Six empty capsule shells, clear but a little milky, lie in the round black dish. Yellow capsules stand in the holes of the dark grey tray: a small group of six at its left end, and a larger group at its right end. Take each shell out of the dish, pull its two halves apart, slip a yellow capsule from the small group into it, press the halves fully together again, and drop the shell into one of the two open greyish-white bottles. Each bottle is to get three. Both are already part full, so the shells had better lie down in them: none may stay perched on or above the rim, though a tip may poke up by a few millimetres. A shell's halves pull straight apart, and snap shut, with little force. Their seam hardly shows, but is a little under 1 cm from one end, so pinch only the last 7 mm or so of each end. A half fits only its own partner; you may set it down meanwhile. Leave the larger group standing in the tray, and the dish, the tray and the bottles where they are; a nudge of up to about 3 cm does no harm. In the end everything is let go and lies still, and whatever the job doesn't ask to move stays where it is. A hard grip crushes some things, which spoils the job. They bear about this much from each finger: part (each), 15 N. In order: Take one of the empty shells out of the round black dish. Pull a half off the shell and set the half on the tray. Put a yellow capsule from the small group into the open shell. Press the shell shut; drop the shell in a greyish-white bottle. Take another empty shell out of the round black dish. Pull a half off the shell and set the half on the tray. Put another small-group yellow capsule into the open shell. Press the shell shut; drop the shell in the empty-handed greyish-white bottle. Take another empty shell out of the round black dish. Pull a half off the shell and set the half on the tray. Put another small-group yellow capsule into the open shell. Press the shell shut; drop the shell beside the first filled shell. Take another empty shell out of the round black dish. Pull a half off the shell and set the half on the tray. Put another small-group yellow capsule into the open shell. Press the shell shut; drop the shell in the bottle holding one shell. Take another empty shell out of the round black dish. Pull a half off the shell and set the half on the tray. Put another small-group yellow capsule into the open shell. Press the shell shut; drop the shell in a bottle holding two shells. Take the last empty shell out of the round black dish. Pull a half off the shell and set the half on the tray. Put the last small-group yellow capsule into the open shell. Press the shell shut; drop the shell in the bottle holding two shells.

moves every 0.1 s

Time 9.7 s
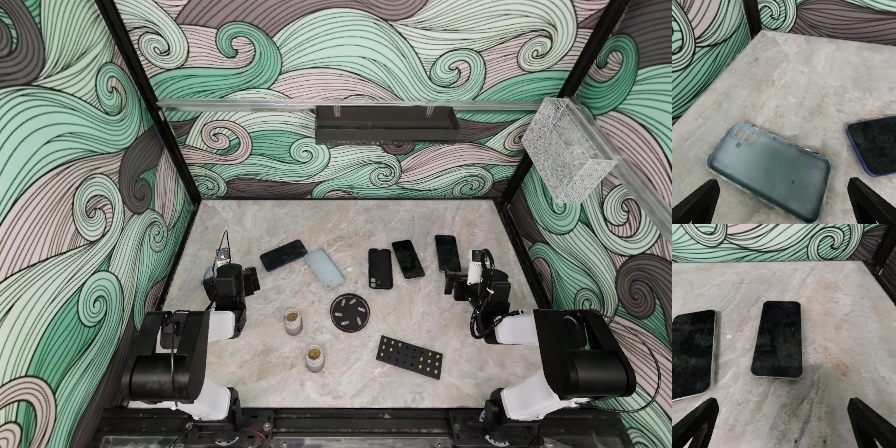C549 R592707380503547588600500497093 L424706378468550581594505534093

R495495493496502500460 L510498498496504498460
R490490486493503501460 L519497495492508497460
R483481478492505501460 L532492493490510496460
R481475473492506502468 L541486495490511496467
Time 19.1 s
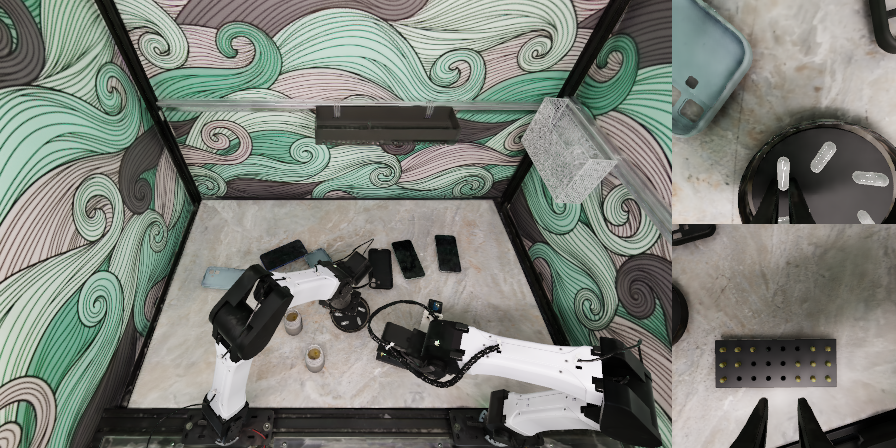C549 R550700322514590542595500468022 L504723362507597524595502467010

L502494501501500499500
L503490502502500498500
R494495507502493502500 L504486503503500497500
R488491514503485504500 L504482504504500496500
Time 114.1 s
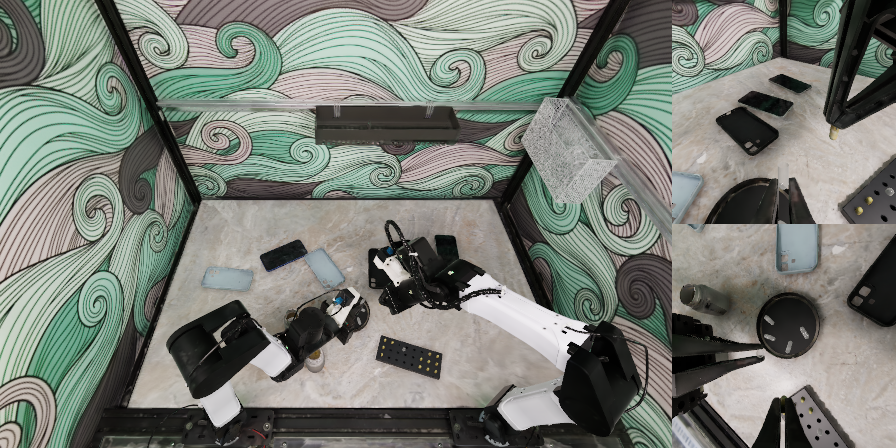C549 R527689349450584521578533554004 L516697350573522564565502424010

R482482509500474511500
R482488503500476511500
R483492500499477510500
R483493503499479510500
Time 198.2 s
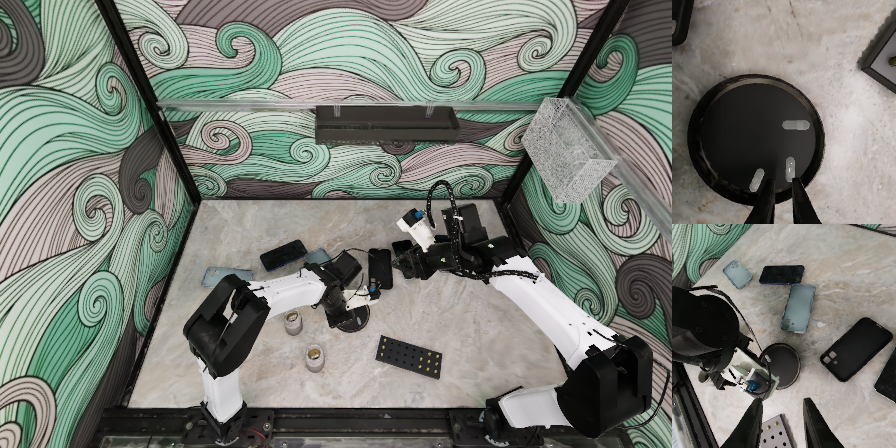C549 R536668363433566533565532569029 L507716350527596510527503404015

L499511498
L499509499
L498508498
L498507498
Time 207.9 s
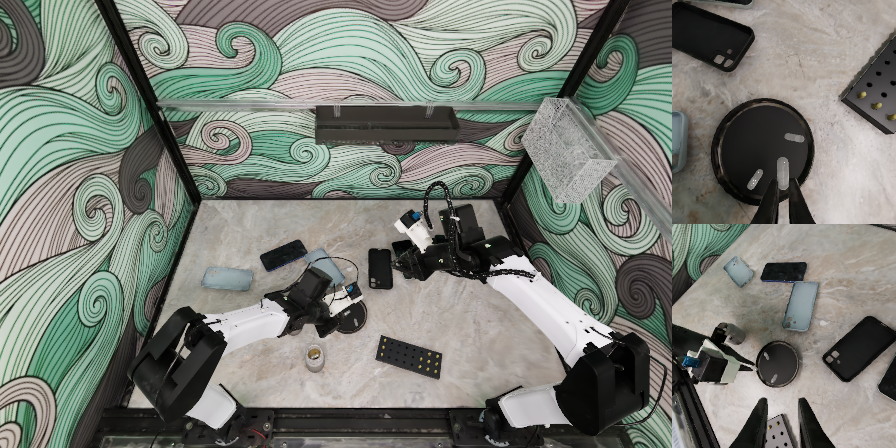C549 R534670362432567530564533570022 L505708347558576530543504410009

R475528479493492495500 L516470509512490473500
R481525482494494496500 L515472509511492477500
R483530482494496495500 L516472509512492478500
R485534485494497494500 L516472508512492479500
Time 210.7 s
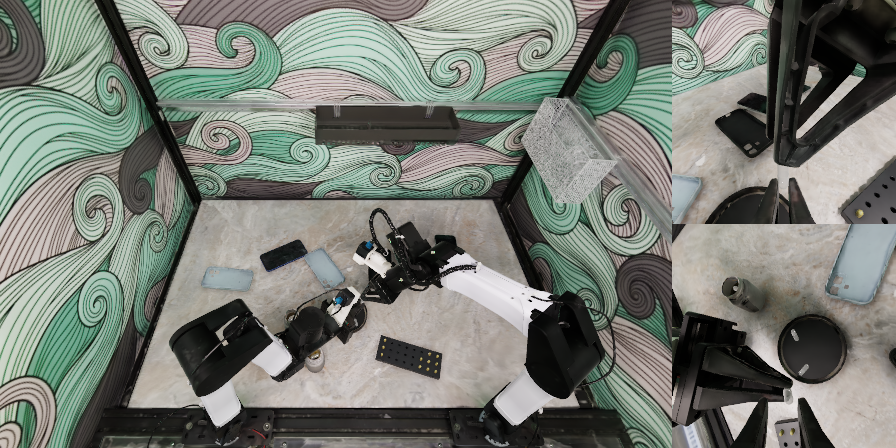C549 R518689351438579505553537576022 L516697350574521564565502424009

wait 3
L501497500501500499500
L501493501502500498500
L501491501503500497500
L501490502504500497500
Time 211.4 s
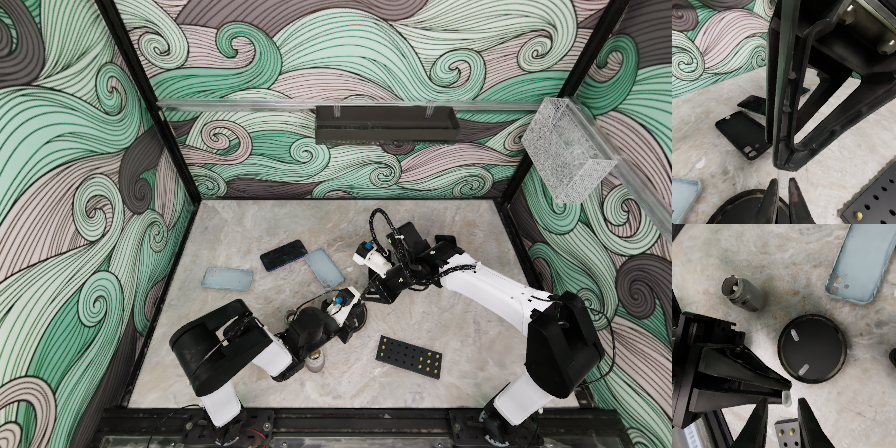C549 R518689351438579504553538576022 L516696350574520564565502424009

L501491501503500498500
L501493501
L501495501
L501495501
L501495501
L501495501
L501495501
L501495501
L501495501
L501495501
L500496501
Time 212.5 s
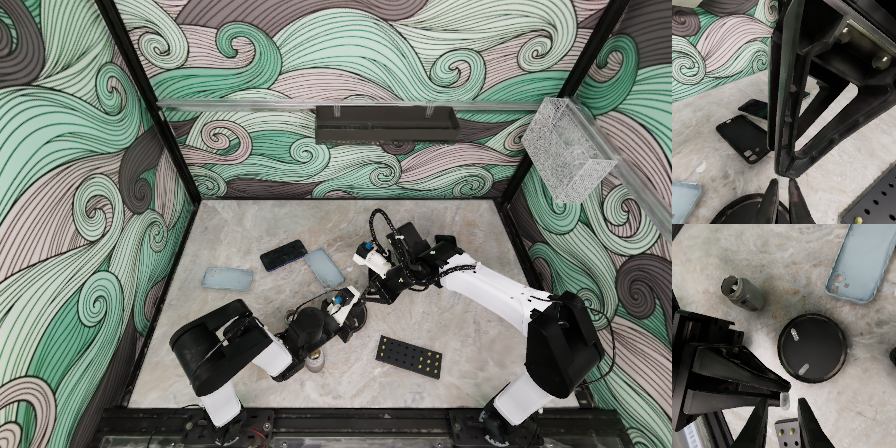C549 R518690351438579504553538576022 L516694350575518564565502424009

L501496501
L501498501
hold
hold
hold
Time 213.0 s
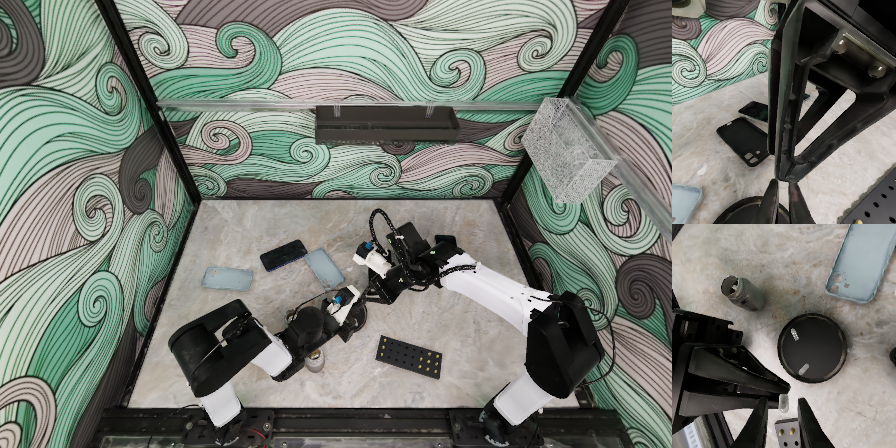C549 R518690351439579504553538576022 L516694350575517564565502424009

hold
hold
hold
R499499500500500500487
R499500500500500500487
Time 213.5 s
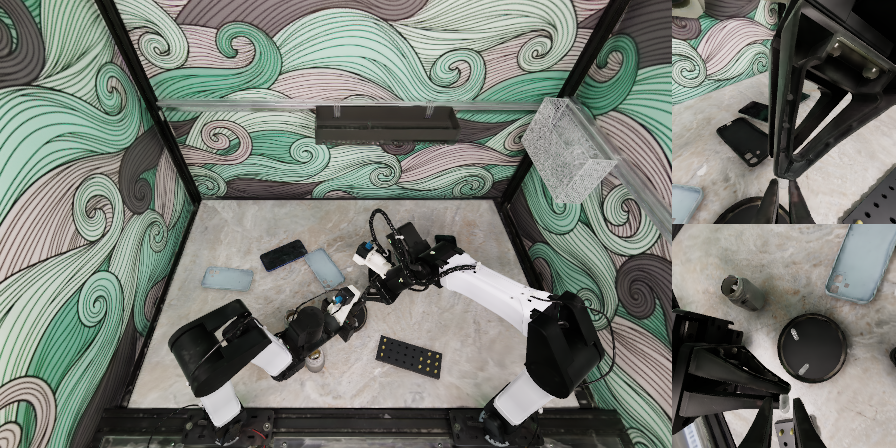C549 R518690351439579504553538576013 L517694350575517564565502424009

R500499500500500501493
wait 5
R500494501 L499503500500500501500
R501489504501500501500 L499507499498500502500
R503482505 L498510499497500503500
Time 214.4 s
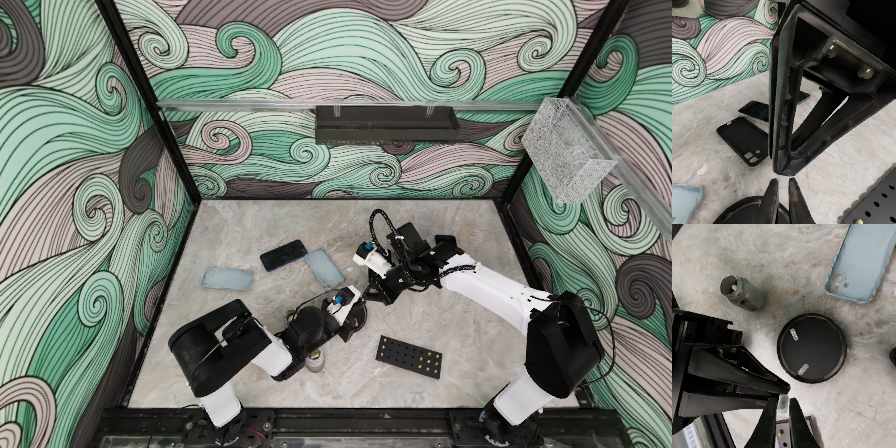C549 R518690351439579504553537576010 L517694350575517564565502424009

R505476506 L498513499496500504500
R507470508 L498513498496500504500
R508468508 L497516497495500504500
R516475504502507500500 L496513497496500503500
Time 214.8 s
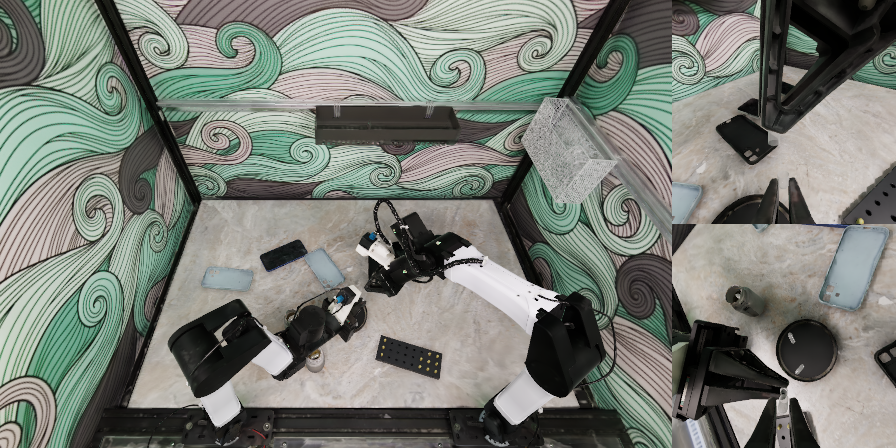C549 R520683354438578506554537576010 L517695351574519564565502424009

R524484498502514497500 L497511497497500502500
R527494488502520495500 L497510497497500501500
R527501485503524493500 L497510497497500501500
R522507484504527493500 L497509497497500501500
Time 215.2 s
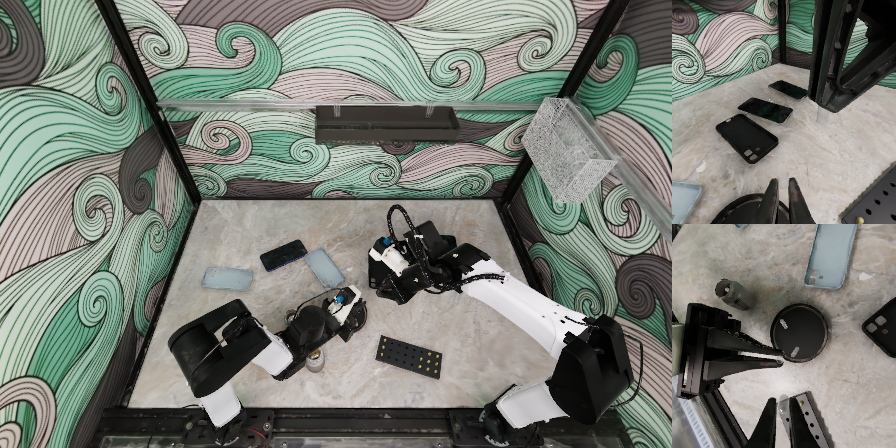C549 R527683348443581515566534567010 L517695351574519564565502424009

R517510486505528493500 L497509497497500501500
R515511488505530493500 L498508498
R515509492506531493500 L499506499
R515509493506532493500 L499503499
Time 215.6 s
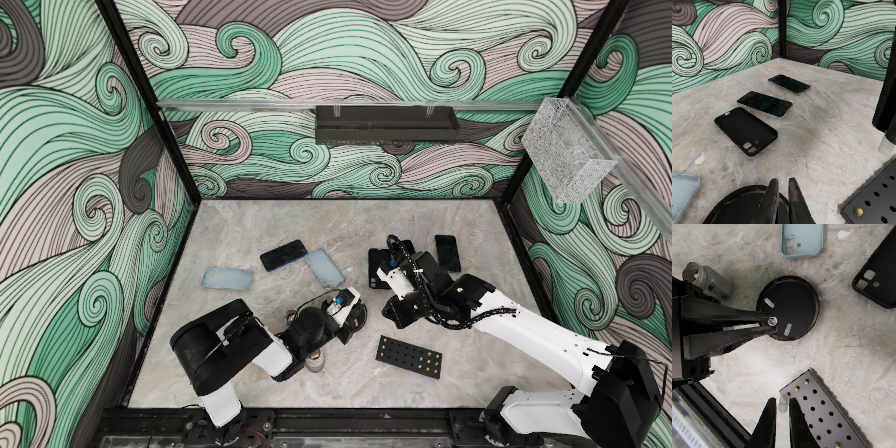C549 R530690339455585526581527551010 L516697350574522564565501424009

R516510493506533494500
R517511493506534494500
R517511493506534494500 L501498500
R517511494505534494500 L501497500
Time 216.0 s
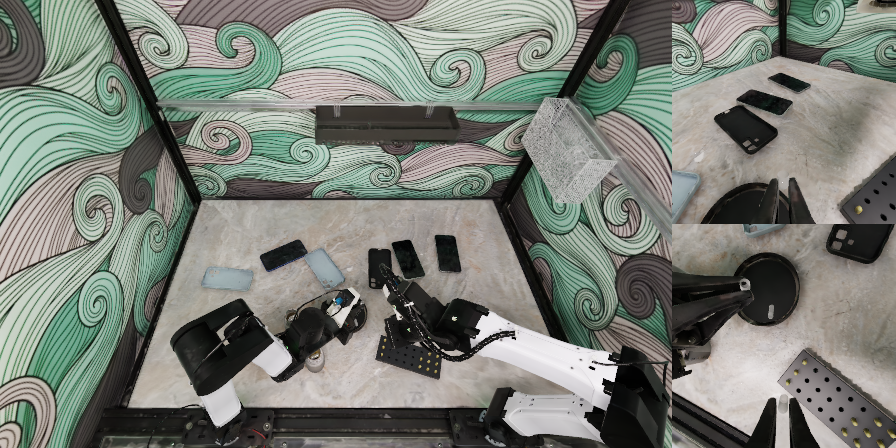C549 R532696331469588536593520531010 L516698350574522564565501424009

R518513494505535494500 L500498500
R520517494504535493500 L500498501
R521522494503535491500 L500498501
R521525498502534491500 L500498500
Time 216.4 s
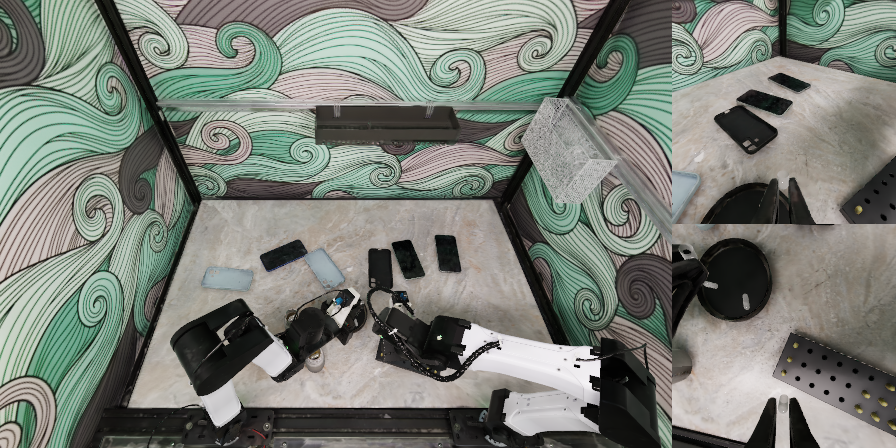C549 R533702326485590540599514506010 L516698350574522564565501424009

R519526501502534491500 L501498500
R517526505503533491500 L501498500
R514523507503530492500 L500498500
R510513509505524494500 L500498501
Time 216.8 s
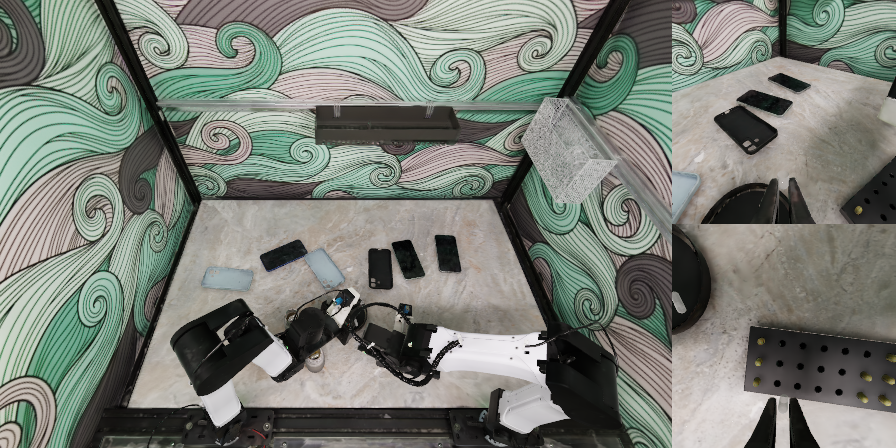C549 R536714324504593537598504478010 L516697350574522564565501424009

R505505510506516497500 L500498500
R503502510507510498500
R503502510507506498500
R504500510507504498500
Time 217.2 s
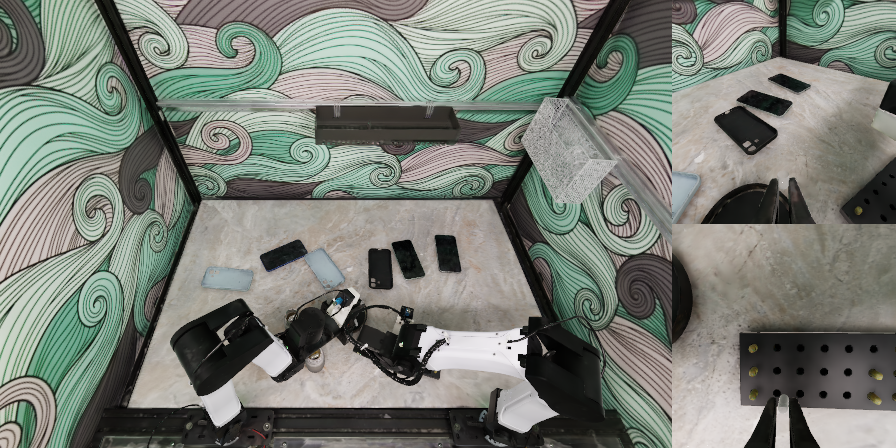C549 R536717325507593537595505470010 L516697350574522564565501424009

R506501509507503496500
R509503507506503494500
R511505507505502492500
R512505506505502492500
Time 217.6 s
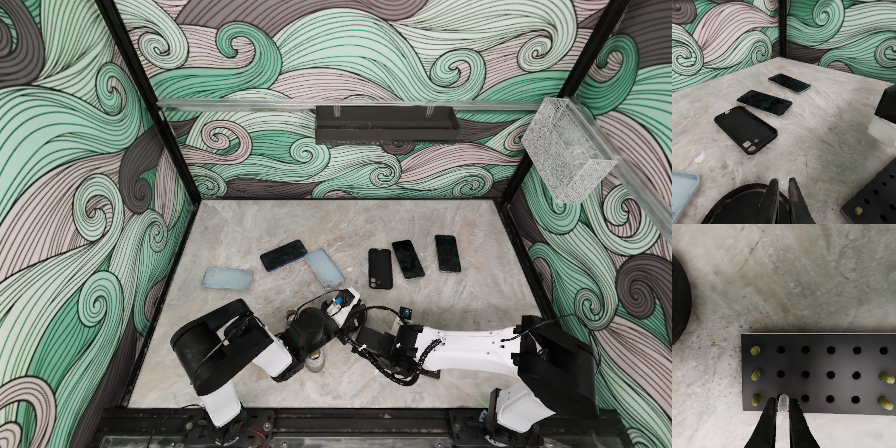C549 R535718325507593537595505469010 L516697350574522564565501424009

R511504506505502492500
R511502507505502493500
R511501507505502493500
R510499507505502494500
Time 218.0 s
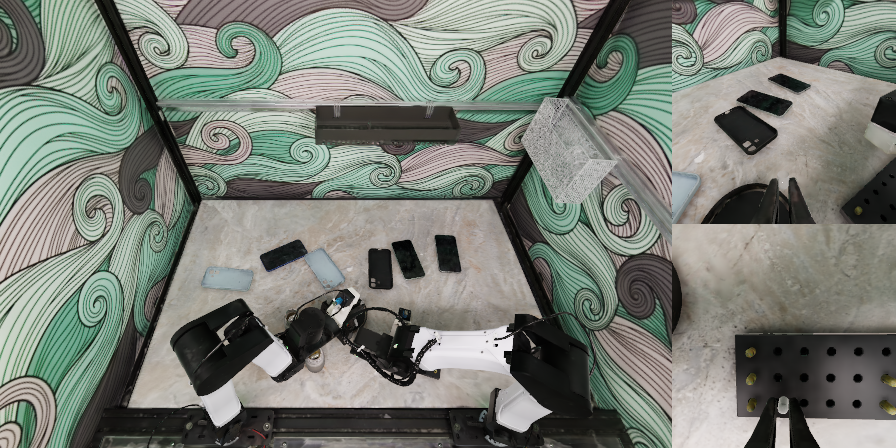C549 R535720325509593537595503469010 L516697350574522564565501424009

R510498507505502494500
R510498507505502494500
R510498506505502494500
R510498506505502494500
R510498505504501495500
R507498504503501496500
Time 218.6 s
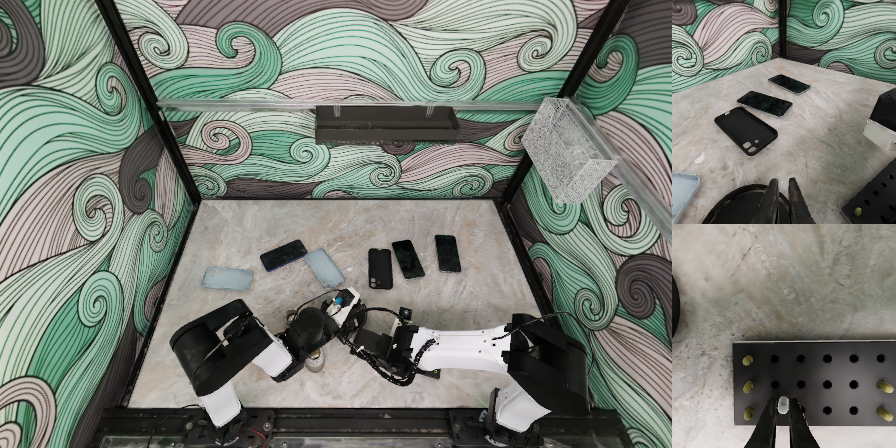C549 R537720326512591539595502468010 L516697350574521564565501424009

R505498502502501497500
R503499501
hold
hold
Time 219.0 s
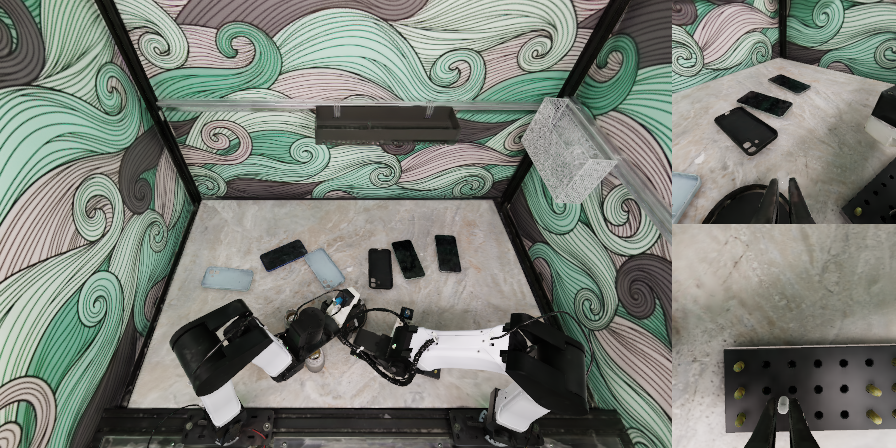C549 R538720327515590541594499467010 L516697350574521564565501424009

R498499500
R498499500
R498499500
R498499500
R498499500
R498499501
R498499501
R498499501
R498499501500499501506
R499499500500499501506
hold
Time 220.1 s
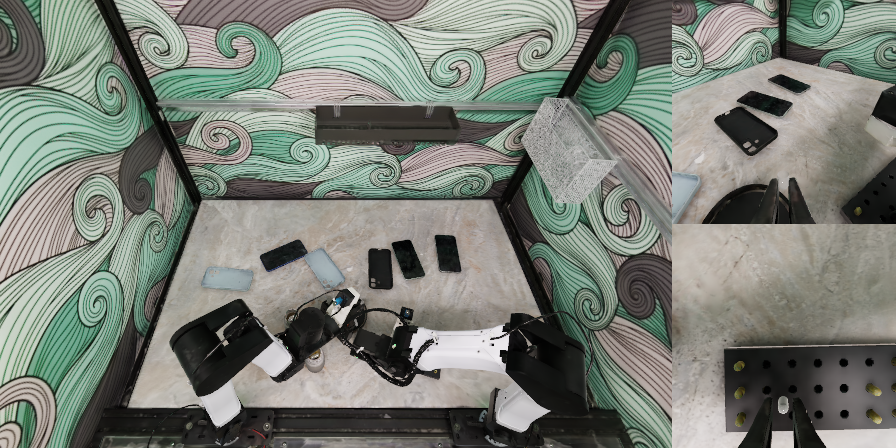C549 R538720326515590541594499467015 L516697350574521564565501424009

hold
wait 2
R498495500501500502500
R497491501501500504500
R496487502502500505500
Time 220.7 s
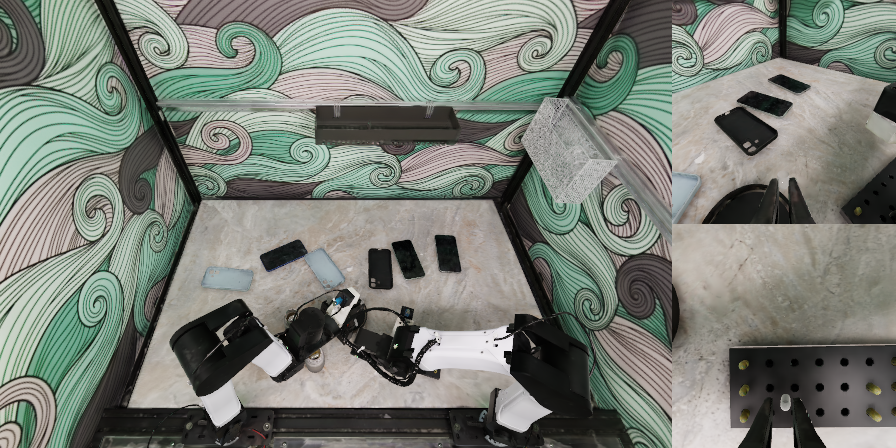C549 R538719327513590541595501468015 L516697350574521564565501424009

R495486502502500505500
R490489500501500503500
R485491498
R480494498
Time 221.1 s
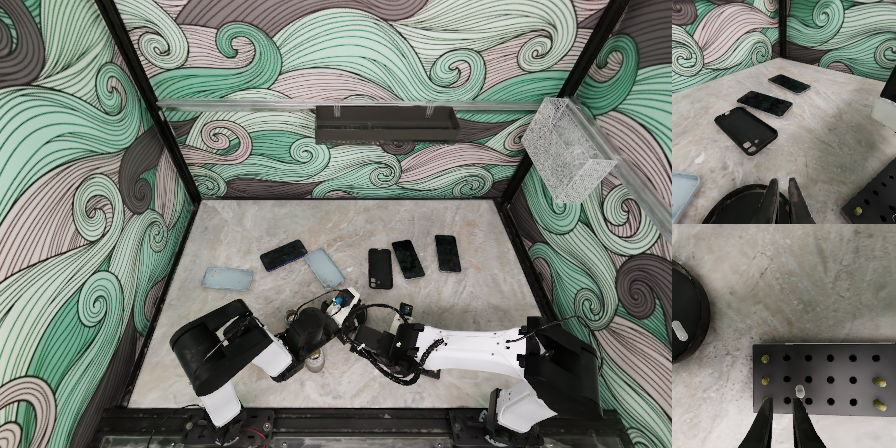C549 R534714327507590544595507469015 L516697350574521564565501424009

R480501496499500498500
R490506496499501497500
R496511497499502497500
R500513499499502497500
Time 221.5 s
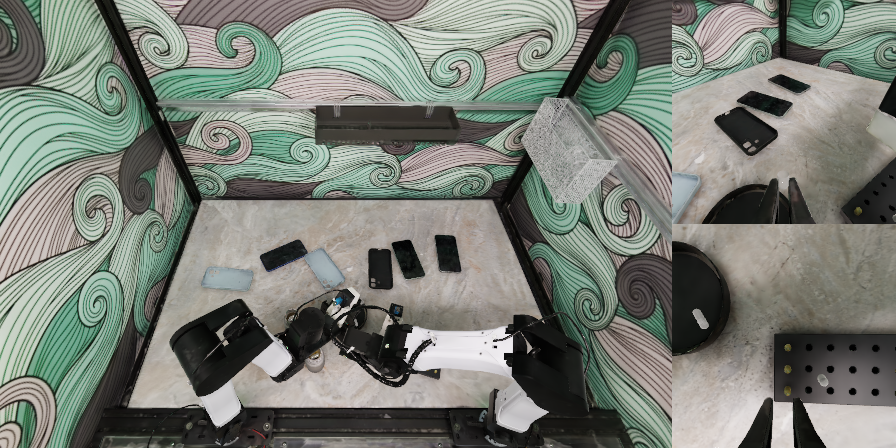C549 R529714326508590543595506470015 L516697350574521564565501424009

R499513500499502498500
R499513500499502498500
R499512500499502498500
R499512500
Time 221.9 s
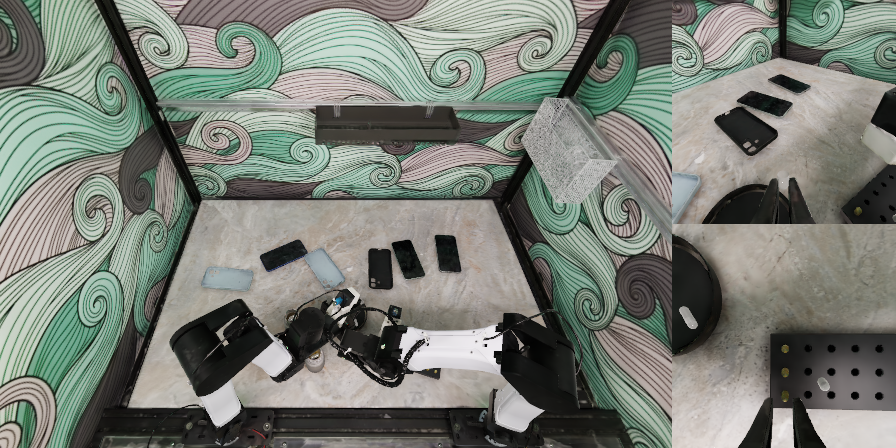C549 R530717326510590542595503469015 L516697350574521564565501424009

R500512499499502498500
R500512499499502498500
R500511499
R500511499499501498500
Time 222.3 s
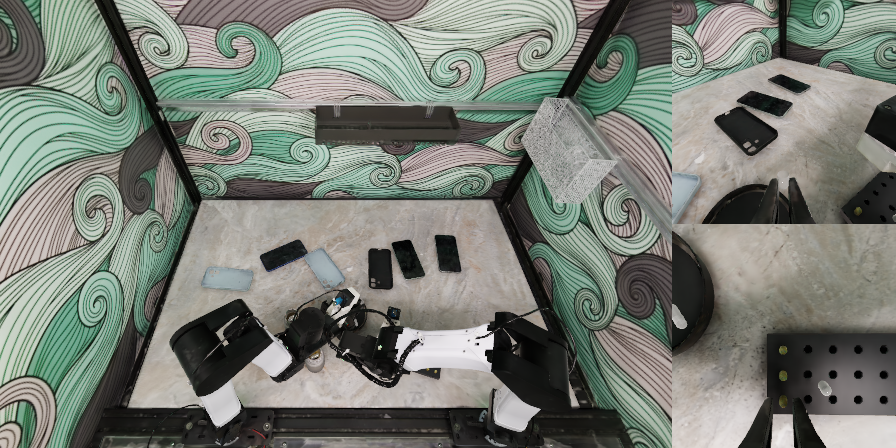C549 R530719326512590541595501469015 L516697350574521564565501424009

R500509499
R500507499
R501506499
R501506499
R501506499
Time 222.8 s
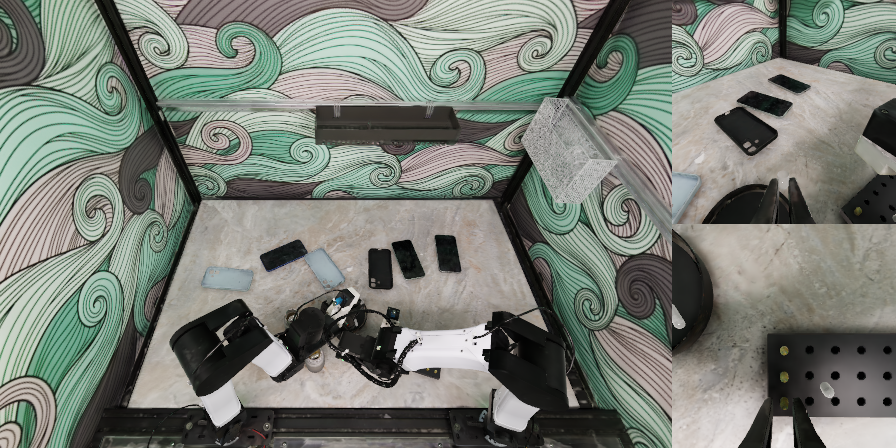C549 R530720326512590541595501469015 L516697350574521564565501424009

R501506499
R500503499
hold
hold
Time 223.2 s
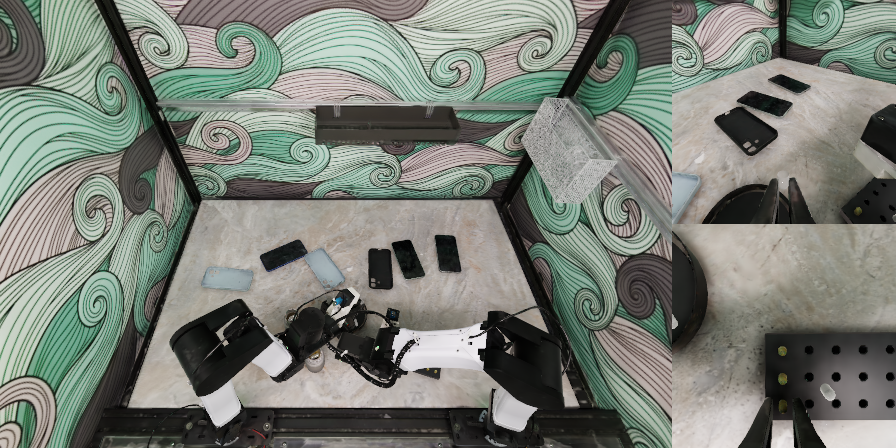C549 R530721326513590541595500469015 L516697350574521564565501424009

hold
R500501500500500499491
R500501500500500499491
hold
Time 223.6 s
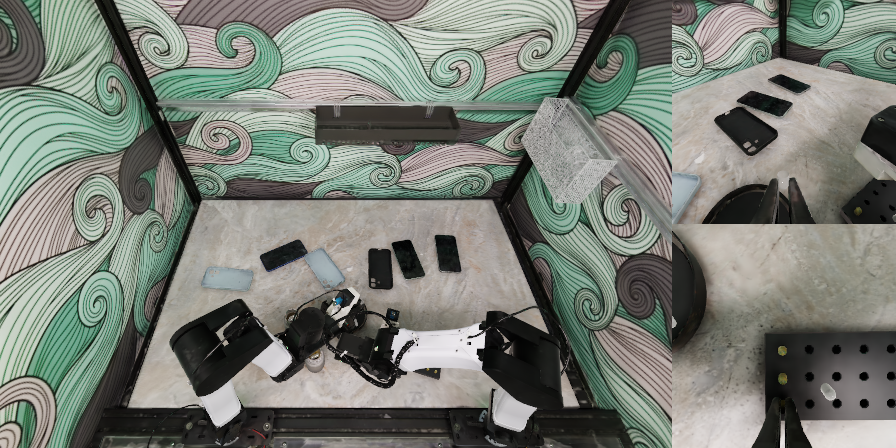C549 R530721326514590541595500468004 L516697350574521564565501424009

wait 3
R500497500
R501494500501500501500
R501491500
R501488500501500503500
R500484500502500504500
R499480500502500505500
R498474500503493506500
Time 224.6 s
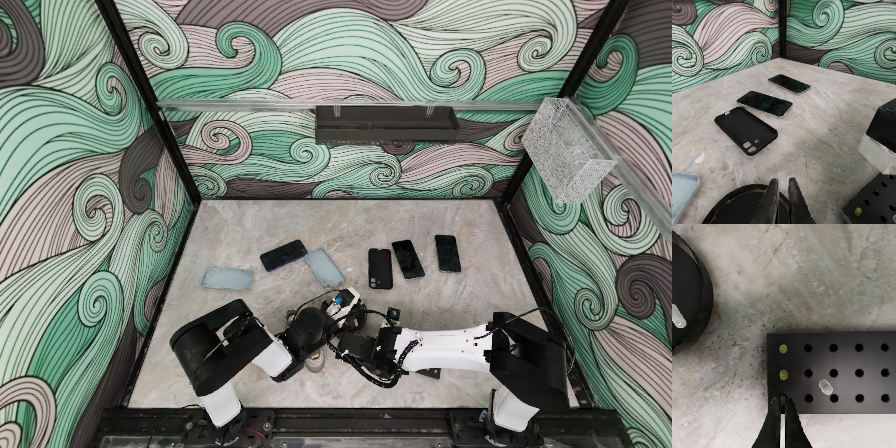C549 R529719326512590541595502468004 L516697350574521564565501424009

R496469501503486507500
R497465500503479507500
R499467499503475506500
R498470500502473505500
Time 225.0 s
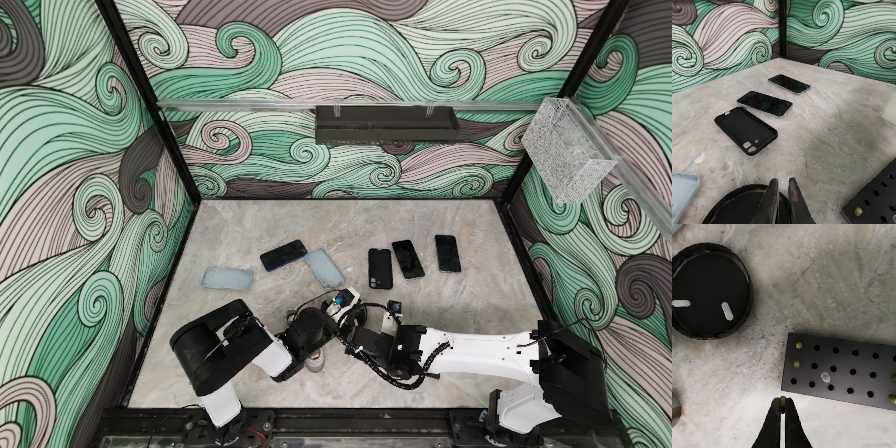C549 R528708326497589546598511486004 L516697350574521564565501424009

R496472503502473505500
R495474508501472506500
R493475511501471507500
R492476514500470508500
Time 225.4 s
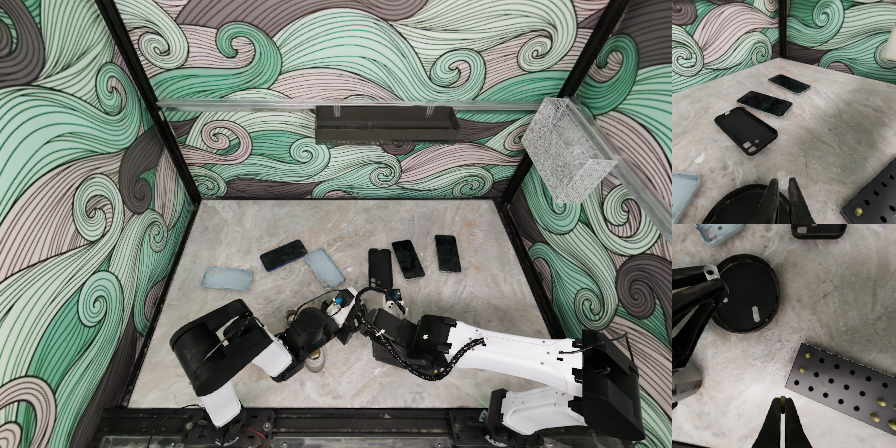C549 R528700329483588544599515508004 L516697350574521564565501424009

R489477516500469509500
R487478517500468509500
R484476518501468511500
R480472520501467513500
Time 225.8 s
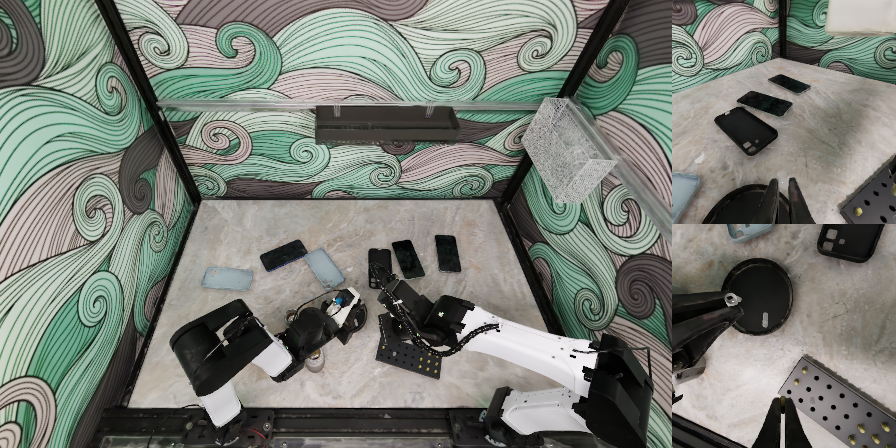C549 R530697336471589535594519529004 L516697350574521564565501424009

R477468523502467515500
R476470524502466514500
R478474522501466514500
R479476521500466513500
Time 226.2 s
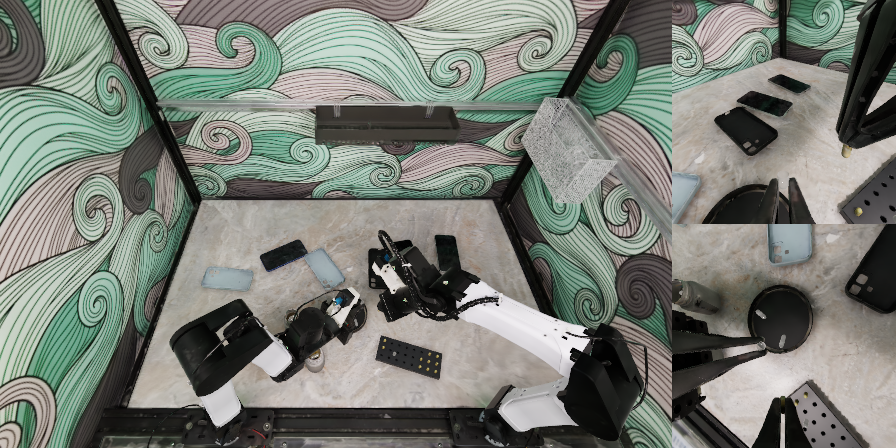C549 R527691346456586524582528549004 L516697350574521564565501424009

R481477517499467513500
R483481509500473511500
R483486503500475511500
R483490500499476510500
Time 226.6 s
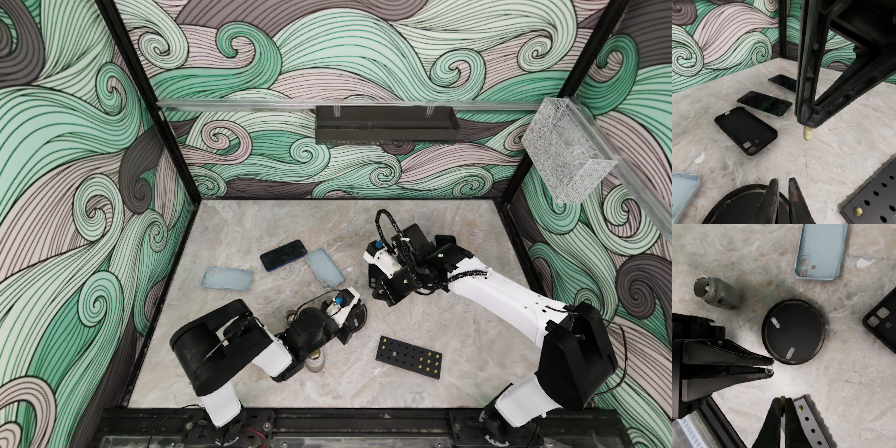C549 R523689351447584511568534565004 L516697350574521564565501424009

R483491504499478510500
R487491503500483509500
R489492497500488509500
R490492494501492508500
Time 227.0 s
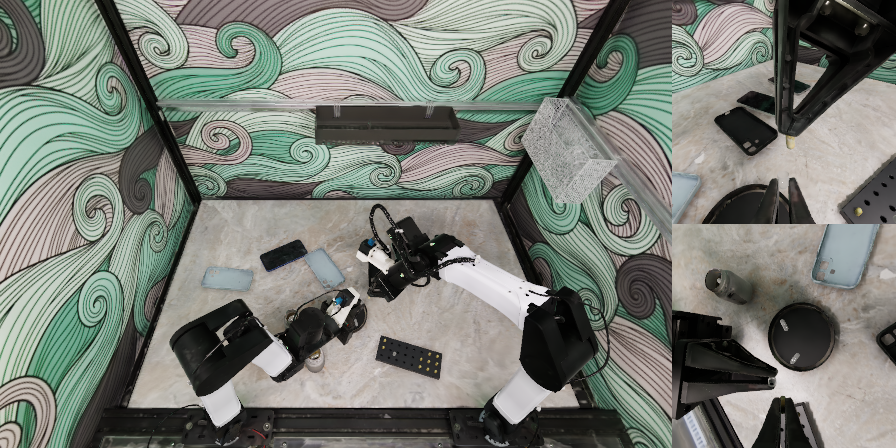C549 R521690353444583503559537572004 L516697350574521564565501424009

R489494495501494508500
R489497495501495507500
R489498496501496507500
R489500495501496507500
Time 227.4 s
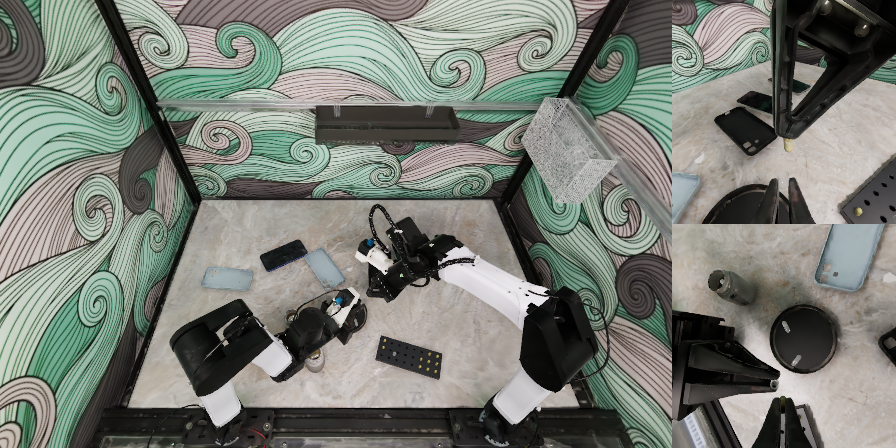C549 R520690353444583503558537573004 L516697350574521564565501424009

R490499495500496506500
R491498497500496506500
R492496498500497506500
R492495498500497506500
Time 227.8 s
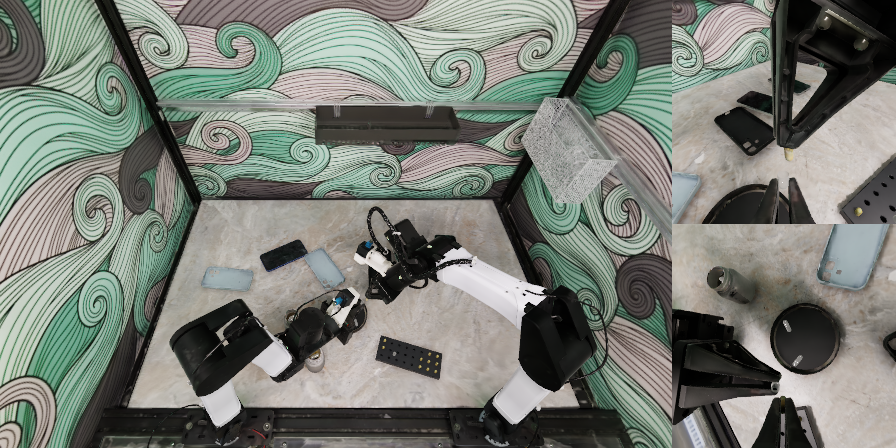C549 R520691352444583502557537573004 L516697350574521564565501424009

R492494498501497507500
R492494498501497507500
R494495497500497506500
R496496497500498504500
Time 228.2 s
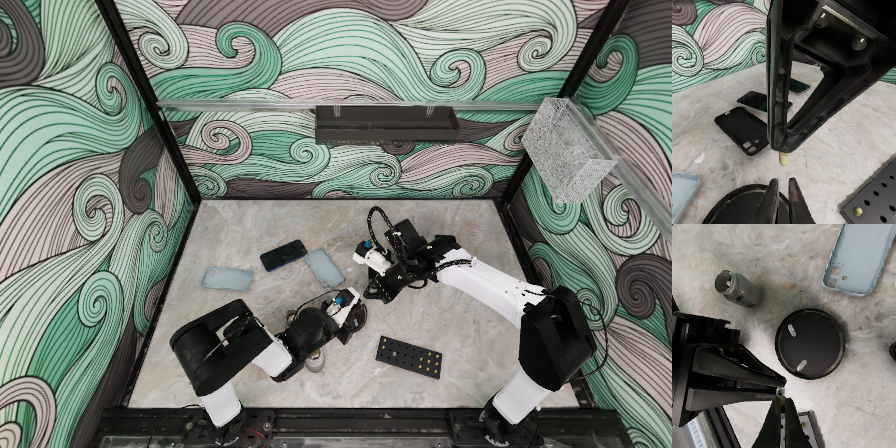C549 R518691352441580501555539574004 L516697350574521564565501424009

R498496498500499503500
R500497499
R501498499
R501497500
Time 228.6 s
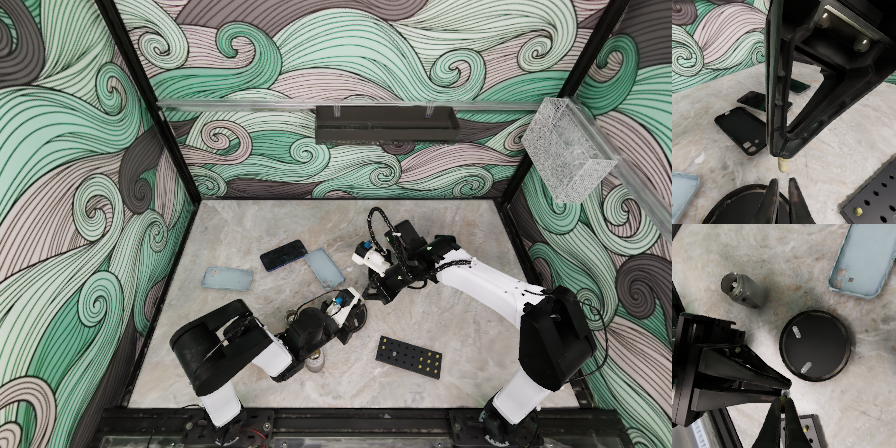C549 R518691351439579500553541574004 L516697350574521564565501424009

R501497500
R501497500
R501497500
R501498500
hold
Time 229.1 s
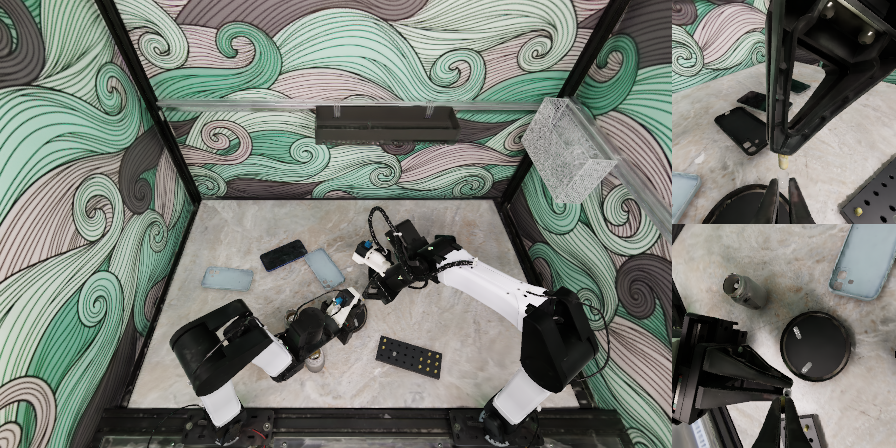C549 R518690351439579501553541574004 L516697350574521564565501424009

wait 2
L500498500502501502500
L500496500504501503500
L500493500505501502500
L501493501505501501500
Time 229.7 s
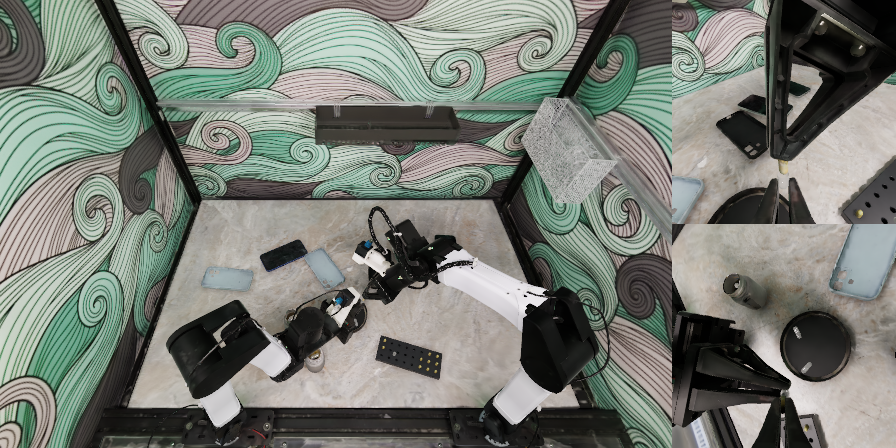C549 R518690351439579501553541574004 L516696350574520564565503424009

L501493501504500499500
L502491501504500498500
L502491501504500498500
L501492501503500498500
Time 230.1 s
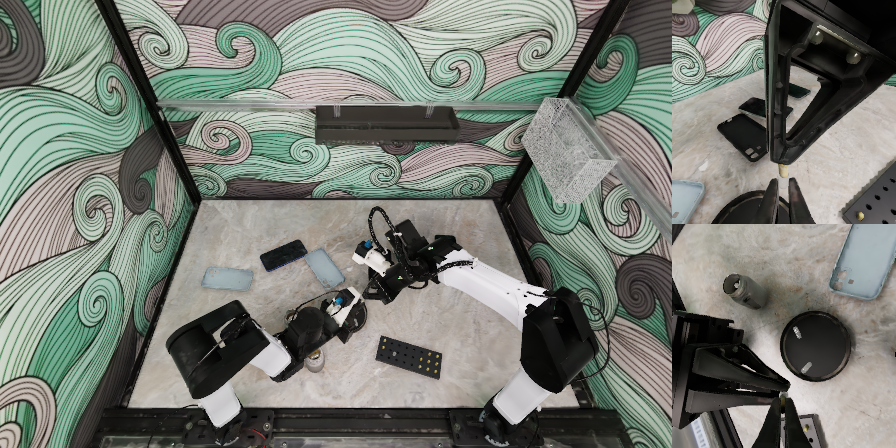C549 R518690351439579501553541574004 L516695350574519564565504424009

L501494501503501499500
L501494501503501499500
L501494501503500499500
L502494500503500499500
L501495501
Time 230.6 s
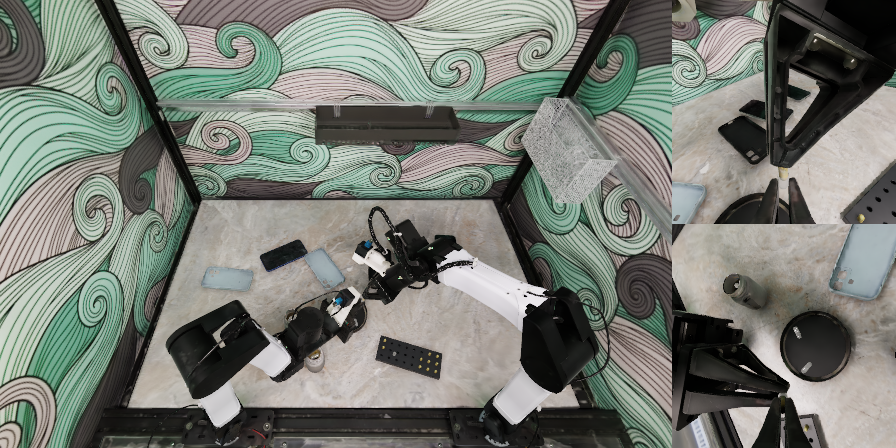C549 R518690351439579501553541574004 L516694350574518564565505424009

L501496501
L501497501
L501497501
L501497501
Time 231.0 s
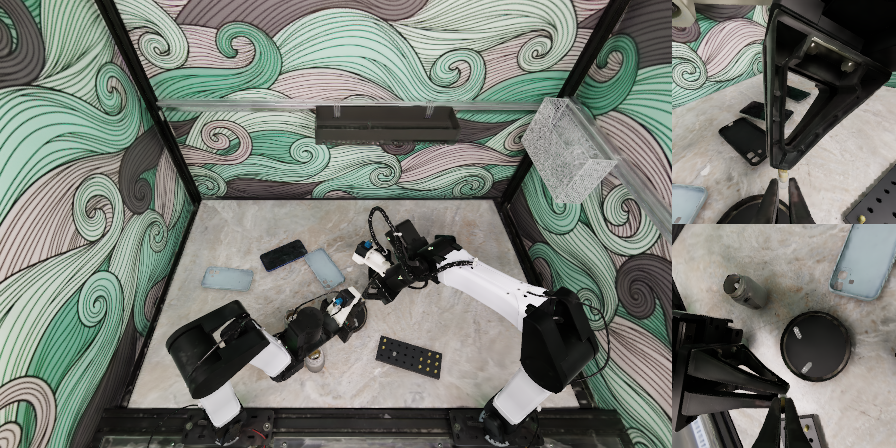C549 R518690351439579500553541575004 L516694350575517564564506424009

L501498501
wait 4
L501498500
L501498500
L501498501500500499500
L501498501
L501498500
R500500500500500499524 L501498501
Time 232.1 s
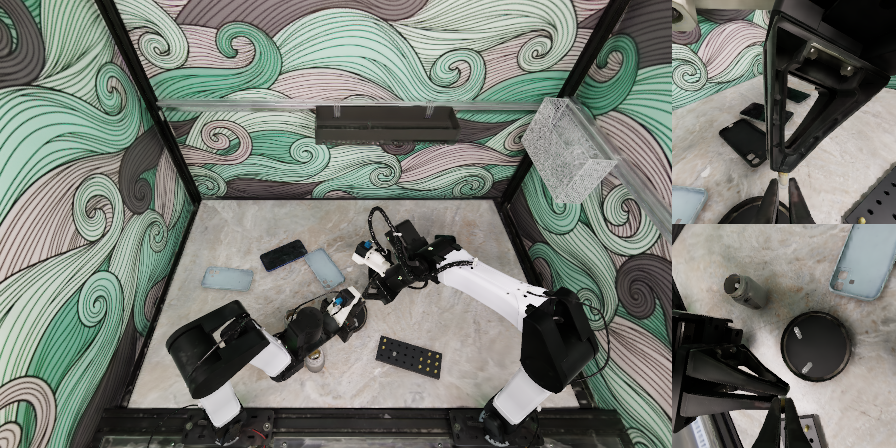C549 R518690351439579500553541575009 L516693350575516564564506424009

R500500500500500499524
R500500500500500500513
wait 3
R499495500501499501500 L499507499498500502500
R499491500502499502500 L498512499497500504500
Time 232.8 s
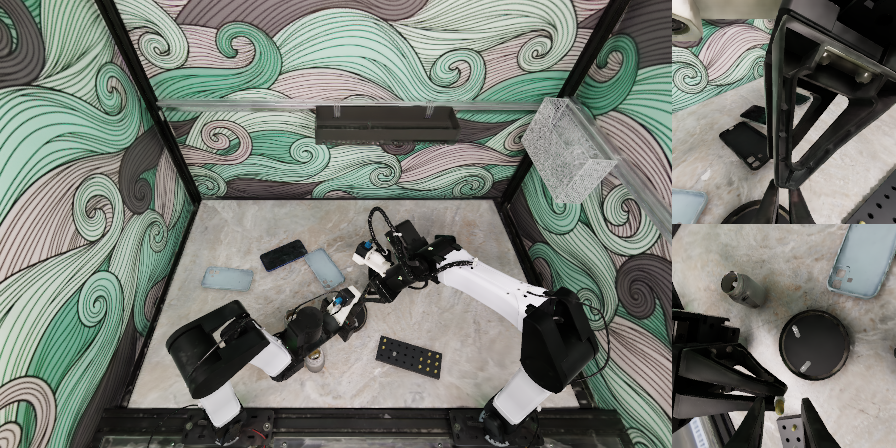C549 R518690351439580501553540575027 L516692350575515565565506424009

R499483499504499503500 L498515498496500505500
R499476499506500504500 L497519498494500506500
R508476499507507502500 L498518498494500505500
R518481499507514500500 L498516498494500503500
